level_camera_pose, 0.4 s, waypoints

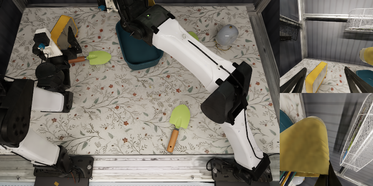R -6 452 526, 10 33 94, -6 -94 34, 4. L -286 525 426, -17 -18 97, 99 -8 15, 93. Camera 726, -1 93 37, 100 1 0
R499613382510533594494406534004 L429631356483482597599492515093

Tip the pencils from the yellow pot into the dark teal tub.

R499614382511534593493406535000
